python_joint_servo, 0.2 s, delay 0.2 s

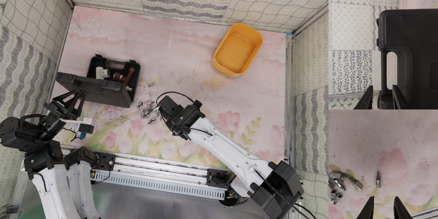R joints 53 102 72 -61 1 84, 191 -54 60, -1 -1 -100, -51 -86 1, 27. L joints 38 28 21 -9 62 102, 238 302 225, 89 -43 -12, -13 1 -99, 31. Camera 140 3 738, 17 2 -99, 14 -99 0
right.servo_j([0.927, 1.779, 1.265, -1.058, 0.010, 1.460])
right.gripper.move(0.027)
left.servo_j([0.661, 0.494, 0.368, -0.149, 1.090, 1.783])
left.gripper.move(0.031)

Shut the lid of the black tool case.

right.servo_j([0.927, 1.779, 1.265, -1.057, 0.010, 1.460])
left.servo_j([0.563, 0.554, 0.373, -0.071, 1.001, 1.751])
left.gripper.move(0.030)
